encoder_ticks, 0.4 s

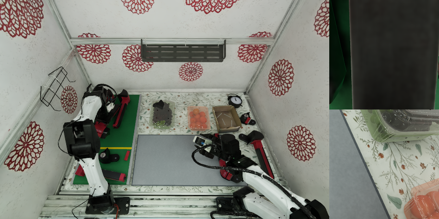R joints 23 54 22 2 -17 -43, 268 -139 146, 67 58 -45, 73 -44 52, 57. L joints 8 117 100 -67 -9 24, 409 390 111, 9 17 -98, -27 -94 -19, 33. Camera -133 32 892, 63 1 -77, 0 -100 -1
2315,2668,2304,2069,1859,1557,57,2142,3378,3191,1281,1942,2324,33

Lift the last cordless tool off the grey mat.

2290,2656,2375,1821,1916,1717,58,2144,3374,3145,1362,1919,2318,0
